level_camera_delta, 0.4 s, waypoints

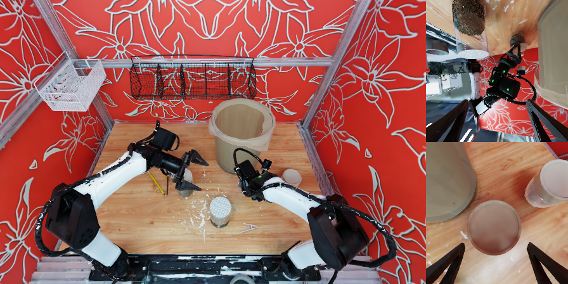R 191 786 417, 29 82 49, 87 -1 -49, 97. L -45 636 379, 89 43 -17, 24 -13 96, 96. Camera 865, 0 76 65, 100 1 0

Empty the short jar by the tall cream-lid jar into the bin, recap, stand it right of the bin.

R504502512500500500501 L500500500500500500501
